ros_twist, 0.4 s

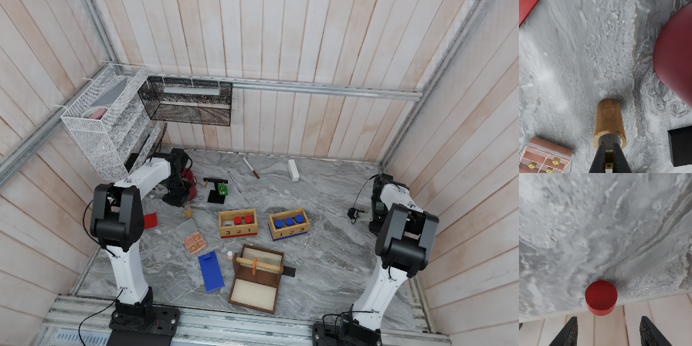R 349 -471 52, -11 -36 -93, 92 -39 4, 48. L 377 283 78, 0 -1 -100, 96 -29 0, 7. Camera -106 -41 880, 64 4 -77, 9 -100 2

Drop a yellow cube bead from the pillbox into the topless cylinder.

right_twist: {linear: {x: -0.002, y: -0.004, z: -0.019}, angular: {x: -0.01, y: 0.01, z: 0.02}}
right_gripper: {position: 0.049}
left_twist: {linear: {x: -0.001, y: 0.001, z: -0.009}, angular: {x: 0.00, y: 0.01, z: 0.00}}
left_gripper: {position: 0.022}
